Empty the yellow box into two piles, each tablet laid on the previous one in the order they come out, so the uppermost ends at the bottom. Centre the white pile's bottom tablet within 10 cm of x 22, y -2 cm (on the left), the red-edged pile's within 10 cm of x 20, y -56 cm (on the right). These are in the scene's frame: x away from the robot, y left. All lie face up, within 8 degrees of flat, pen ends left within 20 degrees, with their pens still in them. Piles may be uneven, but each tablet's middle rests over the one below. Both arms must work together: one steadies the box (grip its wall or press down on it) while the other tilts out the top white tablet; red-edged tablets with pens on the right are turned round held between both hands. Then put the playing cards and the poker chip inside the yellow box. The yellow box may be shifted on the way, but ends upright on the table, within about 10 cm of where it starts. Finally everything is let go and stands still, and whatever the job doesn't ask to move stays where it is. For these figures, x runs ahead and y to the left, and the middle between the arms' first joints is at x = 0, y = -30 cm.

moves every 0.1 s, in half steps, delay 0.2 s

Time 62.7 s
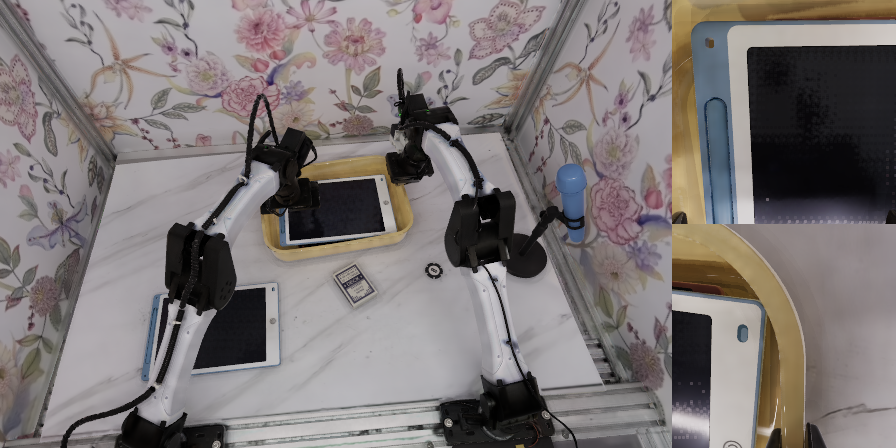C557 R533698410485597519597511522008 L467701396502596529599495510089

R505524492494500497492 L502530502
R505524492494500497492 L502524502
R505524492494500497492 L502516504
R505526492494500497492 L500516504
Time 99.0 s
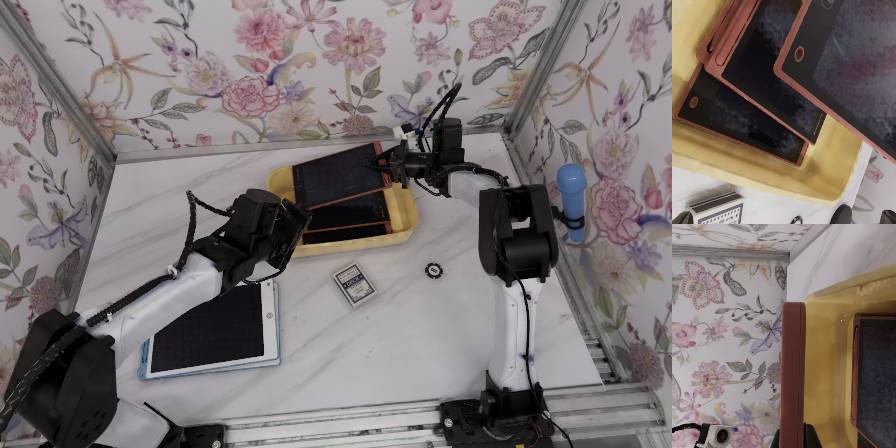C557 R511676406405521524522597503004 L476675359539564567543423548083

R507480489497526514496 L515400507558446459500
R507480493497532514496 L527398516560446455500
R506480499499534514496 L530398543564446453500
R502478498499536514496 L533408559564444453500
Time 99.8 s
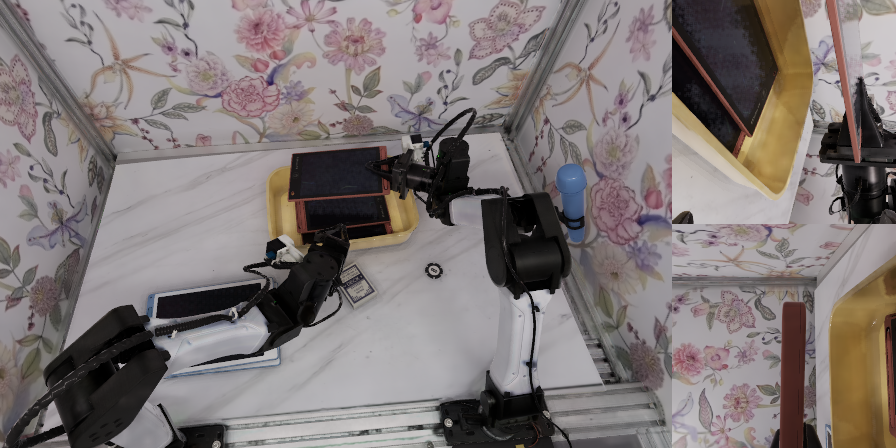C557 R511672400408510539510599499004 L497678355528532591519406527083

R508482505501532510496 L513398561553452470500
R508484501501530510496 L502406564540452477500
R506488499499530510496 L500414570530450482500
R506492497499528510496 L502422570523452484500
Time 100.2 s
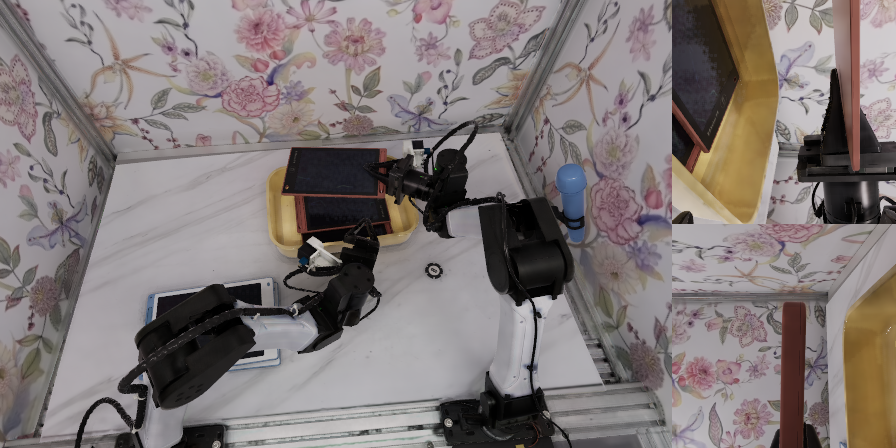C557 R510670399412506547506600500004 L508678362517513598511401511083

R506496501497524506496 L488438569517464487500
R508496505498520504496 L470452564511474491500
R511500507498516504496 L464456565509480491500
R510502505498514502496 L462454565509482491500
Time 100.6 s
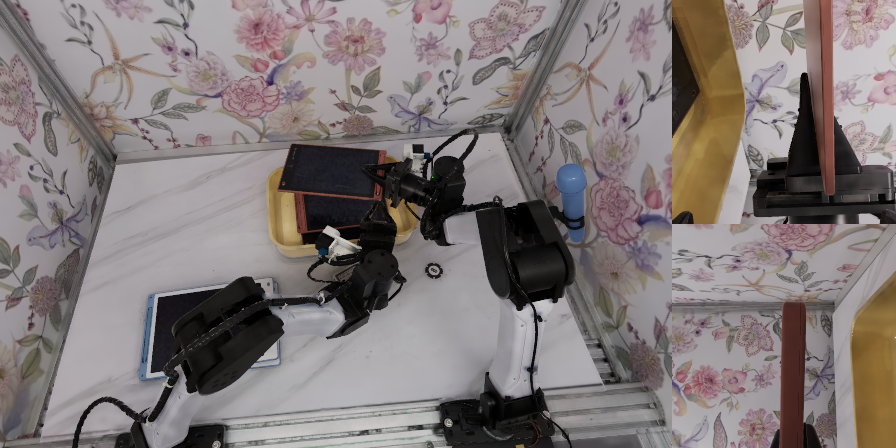C557 R509669397414504551504600499005 L514674370508506599507400506083

R510506505496514502496 L461452561511482491500
R510506505496514502496 L461452553511484491500
R510506505496514502496 L464452547511484489500
R510506505496514502496 L464450547511484489500
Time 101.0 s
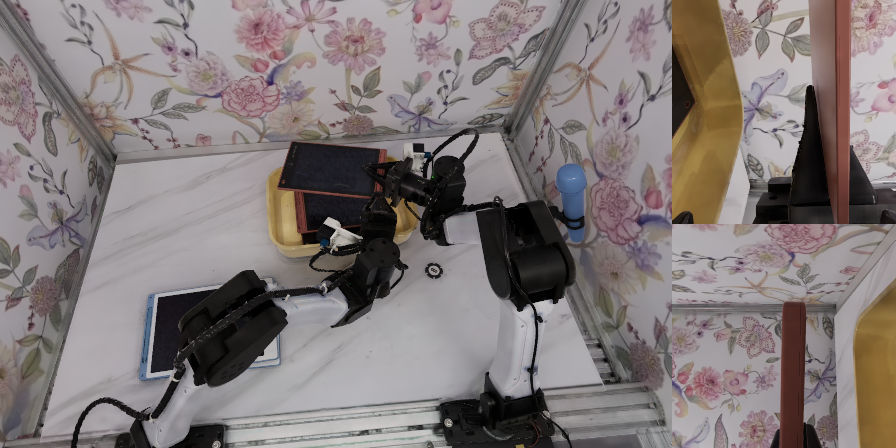C557 R509669397414503551504600500005 L514674375506507600507400506083

R510506505496514502496 L462450547511484489500
R510504505496514502496 L460450547511484489500
R505500506498510502496 L460450545511482489500
R503496506500506502496 L463450539513484489500
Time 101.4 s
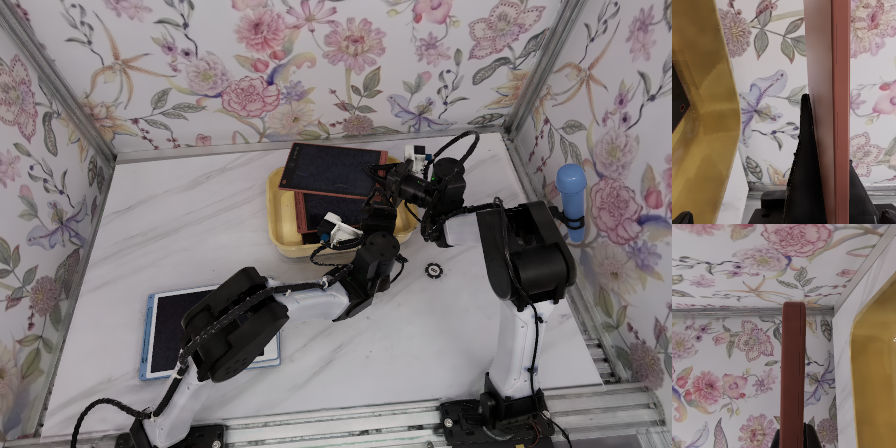C557 R510670397416504554504600498005 L514673378506507600506400506083

R502496504 L463450533513484489500
L461452529511484489500
L461450529513484489500
L461448529513484489500
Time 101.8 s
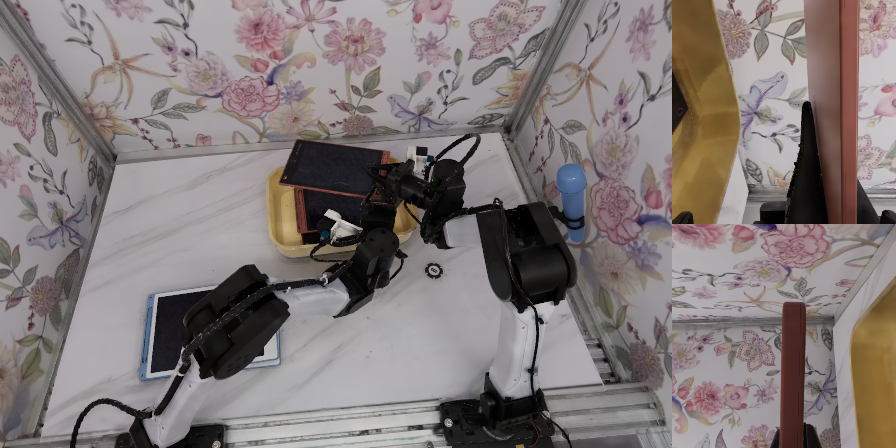C557 R510669398417504556503600497005 L514674380506507600506400506083

L459448529513484489500
L464452525511484489500
L475462516509488491500
L488472503506492495500
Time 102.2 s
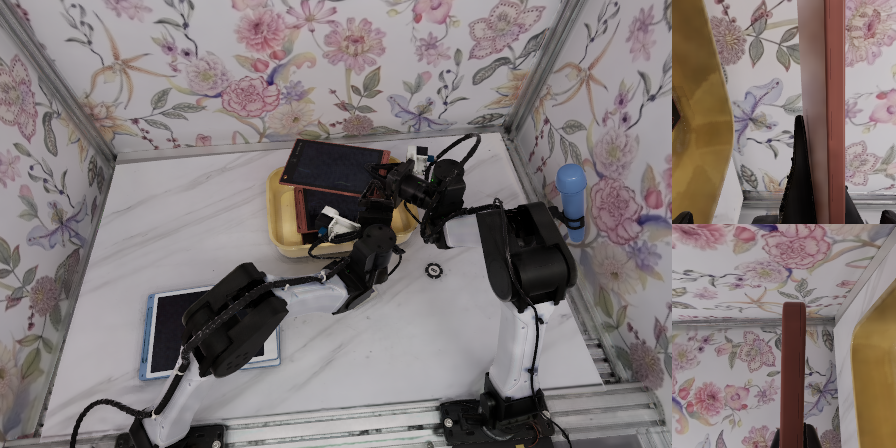C557 R510669398418504556503600497005 L512672382503505600505400505083

L498482498
L500490496
L502492496
L504494496
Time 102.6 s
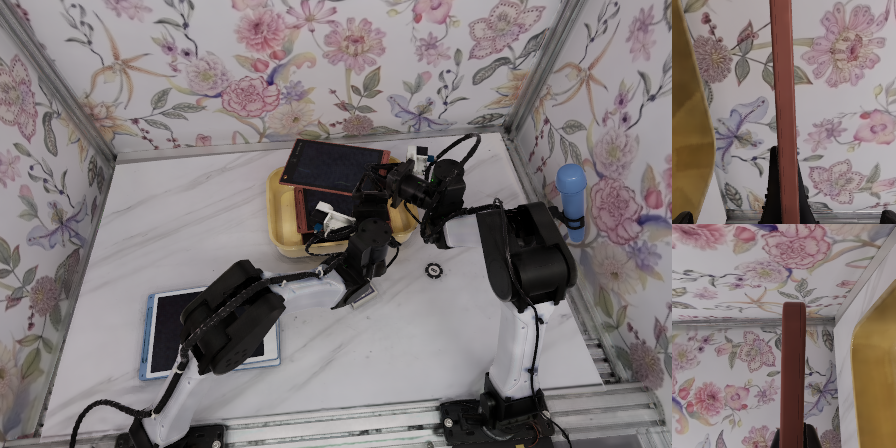C557 R510669398418504556503600497005 L509668384498502600502400502083

L504494496
L502496498
L502496498
L502496498
L502496498
L500496500
L500496500
L500496500
L500496500
L500496500
L500496500
L500496500
L500496500500500500460
L500496500500500500460
L500496500500500500460
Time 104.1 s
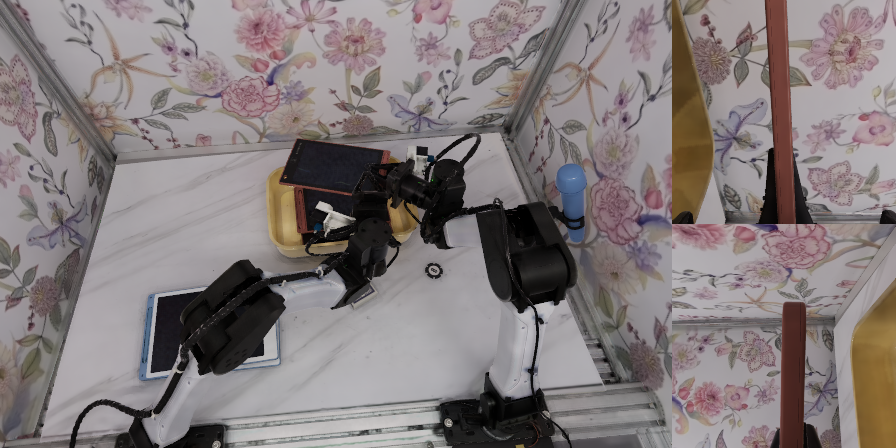C557 R510669398417504556503600497005 L509668384498501600502400502075

L500498500500500500460
L500500500500500500464
L500500500500500500485
R500506500 L500500500500500502495
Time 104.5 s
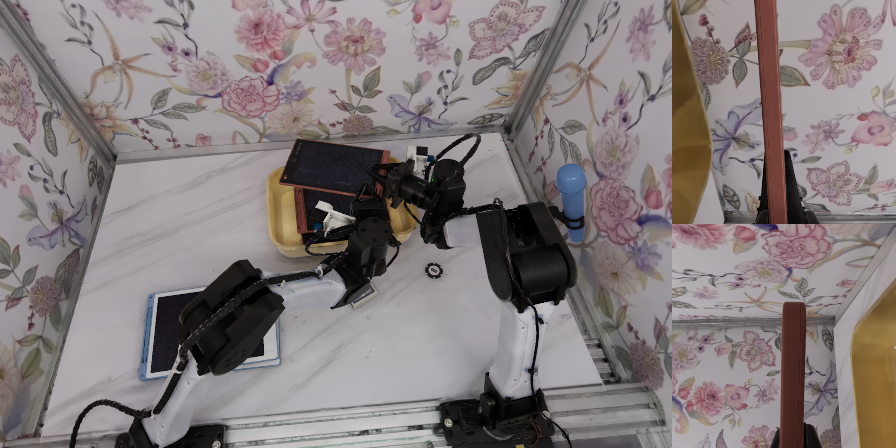C557 R510669398417503556503600498005 L509668384498502600501400502010

R500508500
R500508500
R500508500
R500506500
R500508500
R500506500
R500506500
R500506500
R500506500
R500506500
R500506500
R502506500
R502506500
R500506500
R500506500
R500506500
R500506500
R500506500
R500506500
R500506500
R500506500
R500504500
R500506500
R500504500
R500504500
R500504500
hold
R504504504500502500514 L496500502500518500496
R505504506 L492500505500534500496
R509500507502504500500 L492500505500552496496
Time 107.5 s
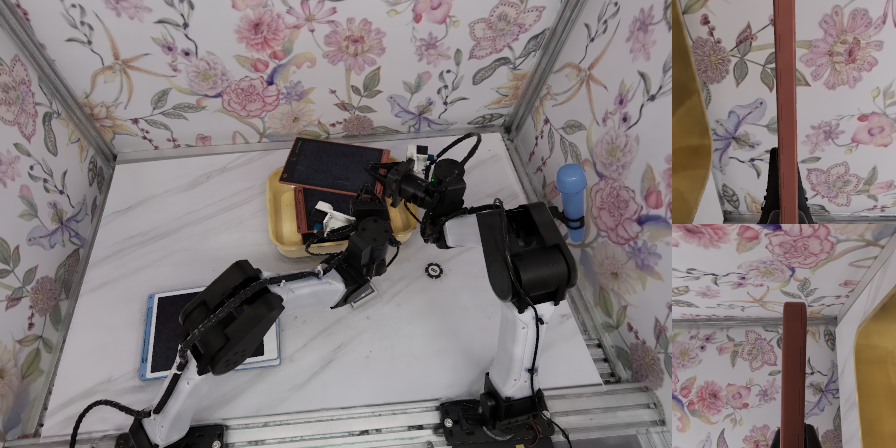C557 R510669398417504556503600498006 L509668384498502600503400502005

R511488507506504503489 L487486513501556484496
R515480507510506503489 L493482515502560476496
R517476508512506505495 L501484510502562476496
R518480502514504501500 L503486506501566484496
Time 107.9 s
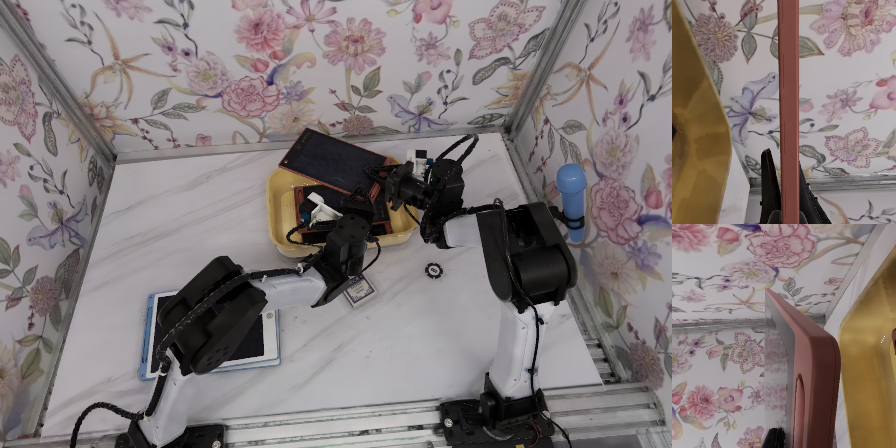C557 R510672398418507557504600492008 L505670385522506597508400504005

R520480498514504501500 L508484503501568486496
R523482494512502501500 L510486499501570488496
R525482490512502501500 L514486495501570490496
R525484486512502501500 L515486493501570490496
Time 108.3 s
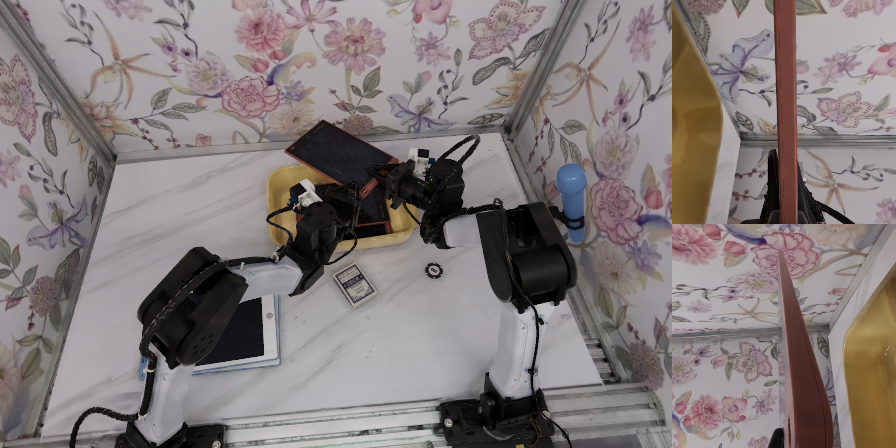C557 R512671399420507560503600493006 L504670389547506588505400504005

R525484484512502501500 L517486491501572490496
R527482484512502501500 L521484494501570490496
R529484484512502499500 L523486494503568490496
R525492486510502499500 L523492492501556490496
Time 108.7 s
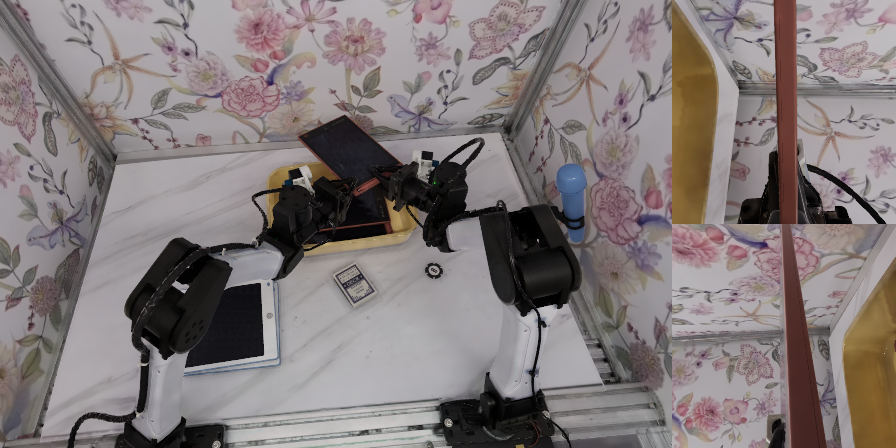C557 R514670398421506561502600494006 L503669391570506571505400504005

R521500484508500499500 L521498490499554490496
R520500482506500499500 L519500490499554492496
R518498481506500499500 L517496489499552490496
R512496483508498499500 L513494487499538490496
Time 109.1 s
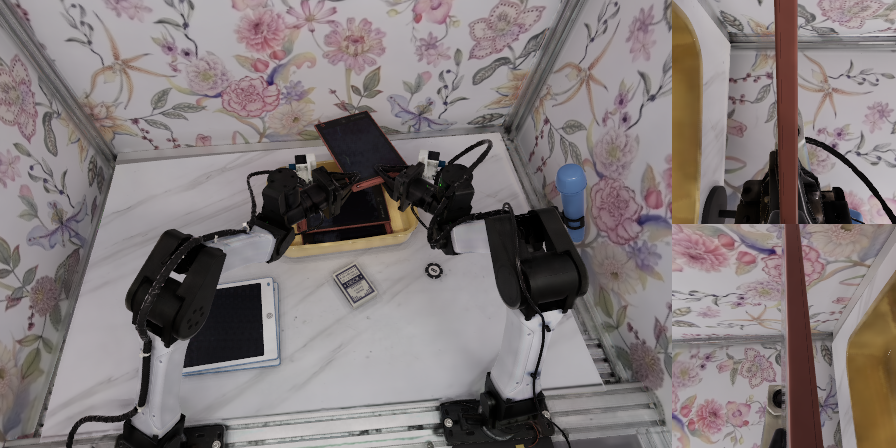C557 R516669397423505563502600495006 L505668393583506556505400503005

R507498487508496499500 L510496483499528492496
R505502488506494501508 L508498483499520492496
R505502490506494501500 L510498483499520492496
R505500490506494499500 L510498483499520492496
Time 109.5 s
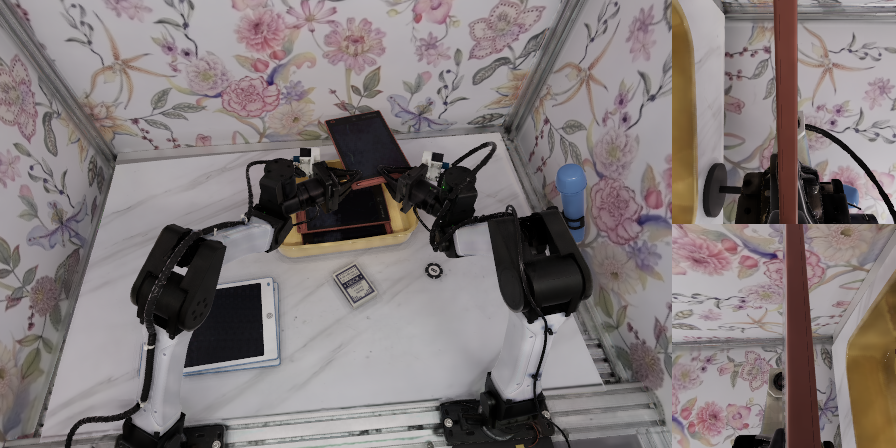C557 R517669396424505564502600495005 L506668394588505547504400503005

R505500492506494499500 L507498485499518492496
R503502494 L507498485499516492496
R502500496 L505498484499514492496
L505496486499512494496
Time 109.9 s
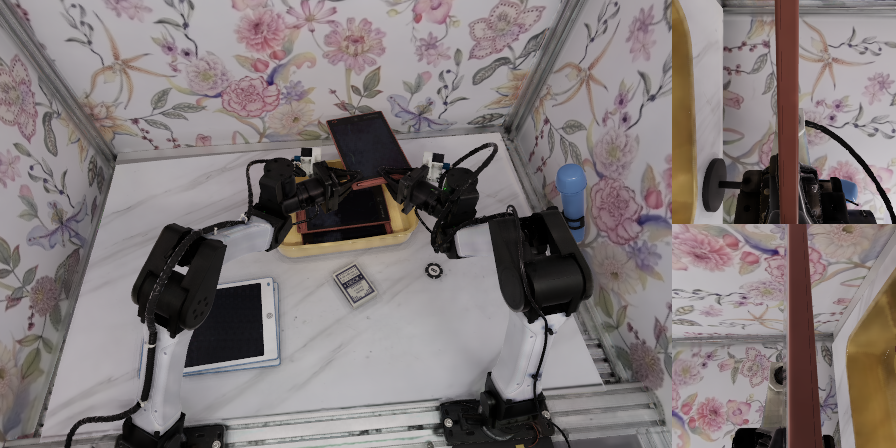C557 R518669395423504563503600497006 L506668393590505544503400503005

R502498504 L507496489498508496496
R503498506 L507496491
R503500506 L506496495
R503500508500506502500 L504496496
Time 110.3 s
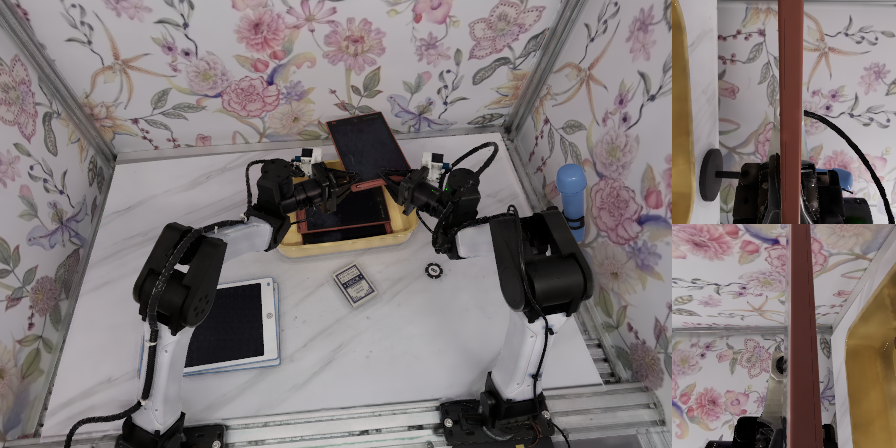C557 R518669394421504561503600498005 L506668392591502540501400503005

R505500508498506502500 L504496498
R503500506 L504498498
R503500506 L502498498
R503502506 L504498498
R503500506 L504498498
R503500506 L502498498
R503500506
R503500506 L502498498
R503502506
R503500506
R503500506
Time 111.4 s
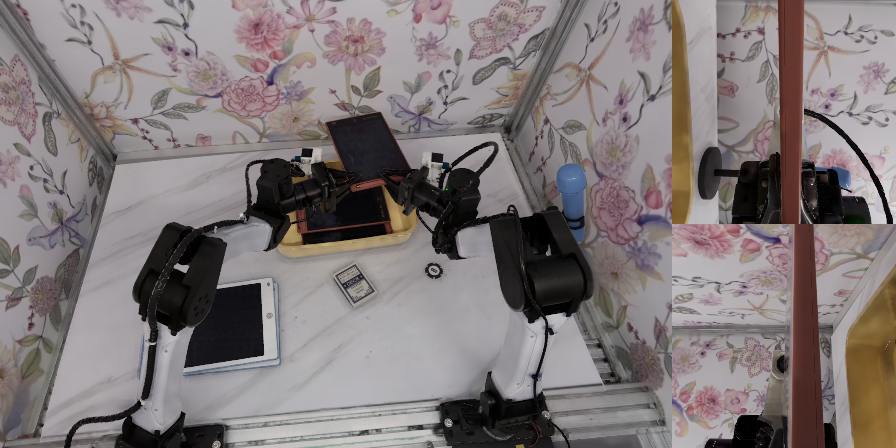C557 R517669394421504561504600499005 L506668392592502540501400504005

R504502504
R508502501500520502490 L506498503502502500514
R512502495500538500494 L512498505502506500500
R519502490500552500495 L515496507502508500500
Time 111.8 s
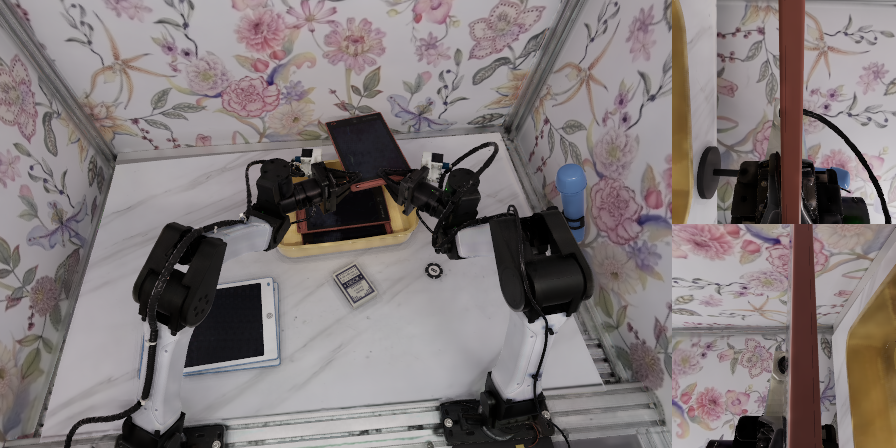C557 R518669394421503562503600498005 L506668392592502539501400504006

R515490483504556498495 L513498515502504500489
R514482481506556497495 L513490515502502500489
R512486479504554496495 L513486515504502500494
R510494473503554494495 L515486511504502500500
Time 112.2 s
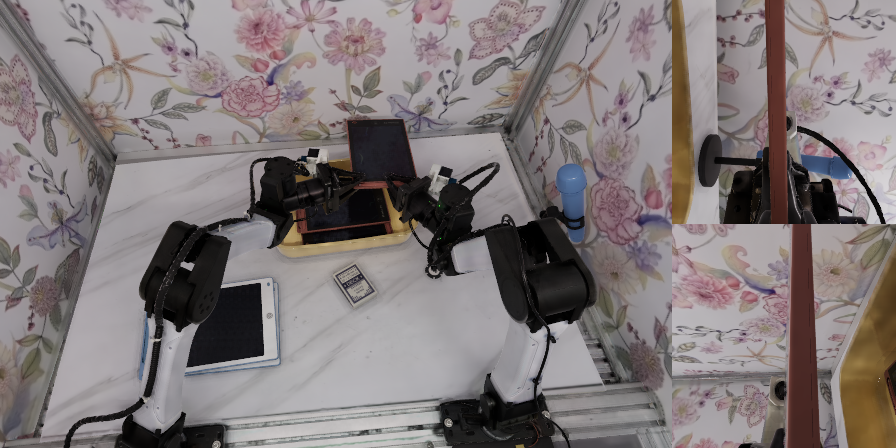C557 R521670394443504582501600496005 L509669392594502533501400505006

R509498471501552494495 L517492510502502500500
R507502468499552494495 L519494508502502500500
R507502466499552494495 L523494508500502500500
R505502464499552492495 L526494504500502500500
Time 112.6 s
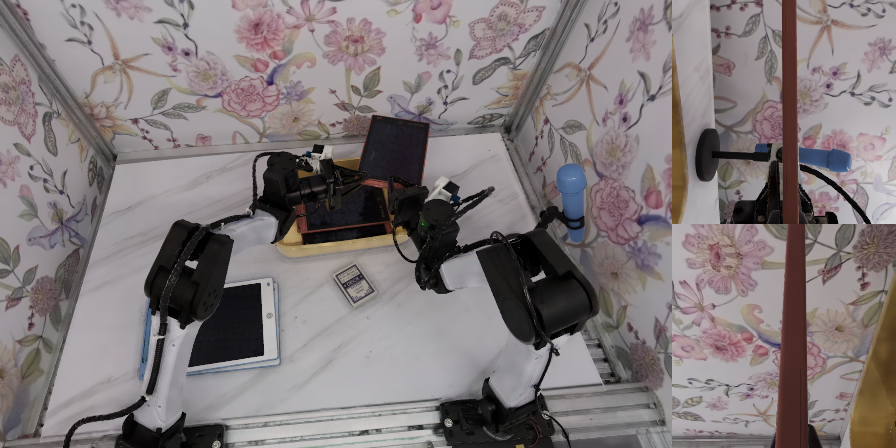C557 R524669391471502596500600498005 L510669393596502528501400504005

R505502462497550492495 L530494501500502500500
R503504462497550492495 L532494497500500500508
R501504464495550494495 L532496497498500502500
R495504467495546494495 L528496496498500502500
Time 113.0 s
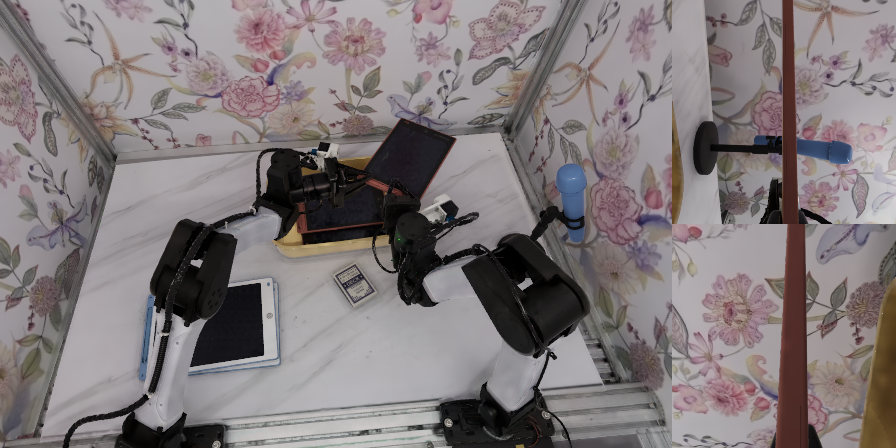C557 R526669387498501600500600499005 L513668392597501523500400503005

R490506475495538494495 L524500498
R488512479493530491495 L522508498496498502500
R486514481491526491495 L522510498494498501500
R483512483491526491495 L522508498
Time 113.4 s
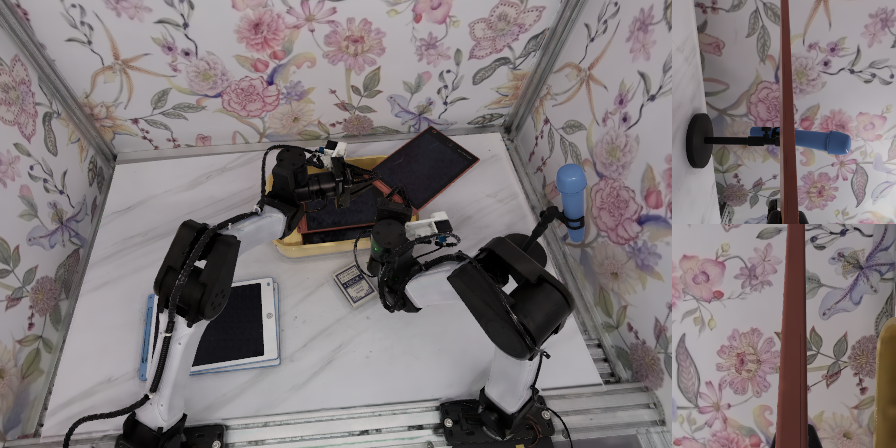C557 R528667382528500596499600500005 L516667390598500519500400501006

R481508482493524491495 L520506496496498502500
R481508488493514491495 L518506500
R480508496493502491495 L514506501496496502500
R480506502493494491495 L512506505496494502500
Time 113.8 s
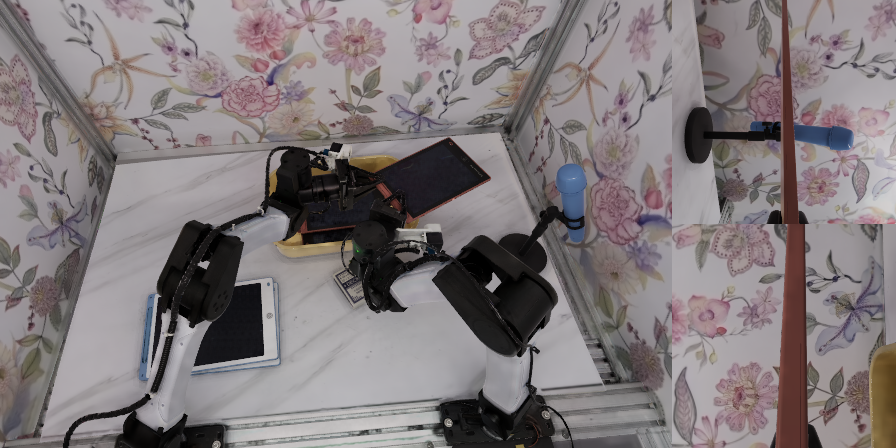C557 R528668378546500589499600500005 L518667389599500517500400501006

R475506508493488491495 L507504509496492502500
R473506510493486491495 L505506508496492502500
R473506512493486491495 L505506510496492502500
R475506510493486491495 L503506510496492502500
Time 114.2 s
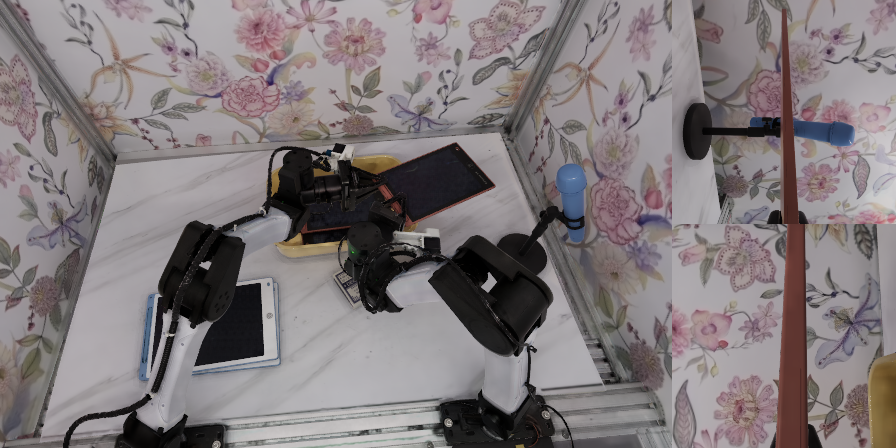C557 R529668377549500587499600500005 L519667388599500516500400501006

R475506510495486494495 L503506510496494502500
R475506508494486496496 L503504508496494502500
R477504508496486496496 L503502506498494502500
R477504506496486496496 L503502506
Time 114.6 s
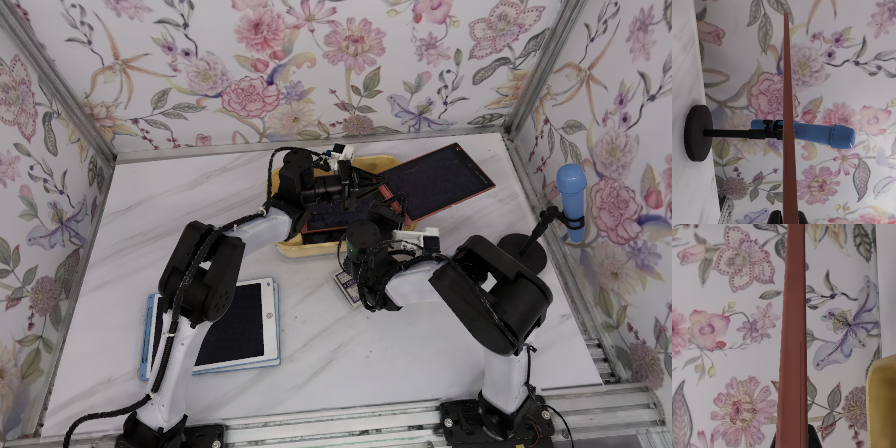C557 R529668378550501587501600498005 L519667389598501517501400502005

R477504506498486498496 L504500504
R478504504498486498496
R478502504498486498496
R476502504498486498496
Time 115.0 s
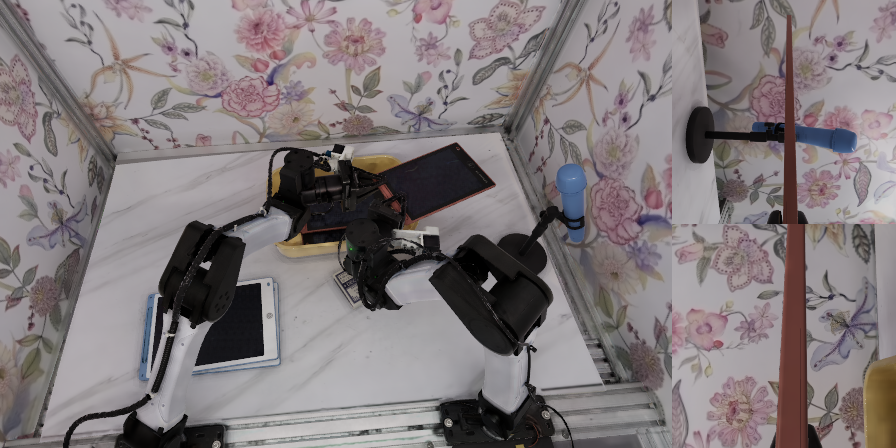C557 R529668378550501587502600498005 L519668389598502518501400503005

R476502504498486498496
R476502504498486498540 L500498500500500500490
R476502504498486498540
R480500502500488500533
